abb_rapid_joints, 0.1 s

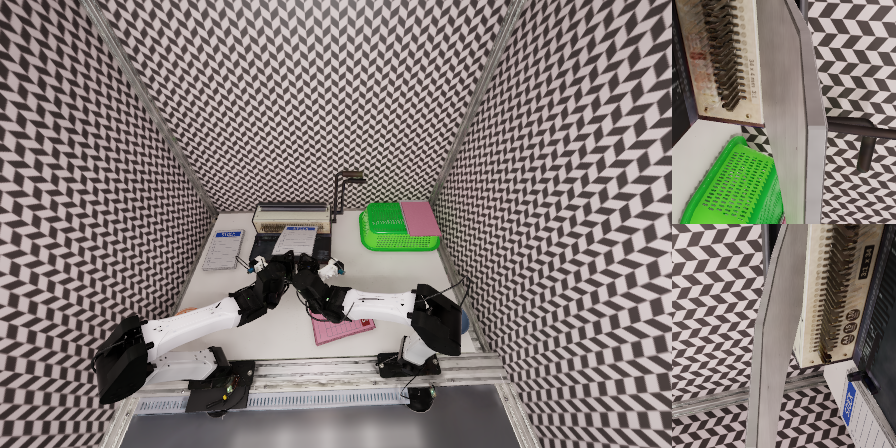R joints 65 88 53 14 47 109, 289 29 222, 93 28 -25, -26 -1 -97, 29. L joints -53 72 40 13 -40 -103, 313 76 227, 95 -20 -25, 26 -2 97, 2. Camera -126 -61 883, 65 -3 -76, -5 -100 0
T_ROB_R: MoveAbsJ [65.3,88.2,53.1,14.2,46.6,109.1], vmax, fine, tool0;
T_ROB_R: g_MoveTo 29.3;
T_ROB_L: MoveAbsJ [-52.9,72.2,40.2,13.4,-39.6,-103.4], vmax, fine, tool0;
T_ROB_L: g_MoveTo 2.3;

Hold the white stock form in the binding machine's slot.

T_ROB_R: MoveAbsJ [65.0,86.6,51.9,14.6,47.4,109.1], vmax, fine, tool0;
T_ROB_R: g_MoveTo 29.6;
T_ROB_L: MoveAbsJ [-51.0,69.8,40.0,7.5,-36.6,-105.5], vmax, fine, tool0;
T_ROB_L: g_MoveTo 0.0;
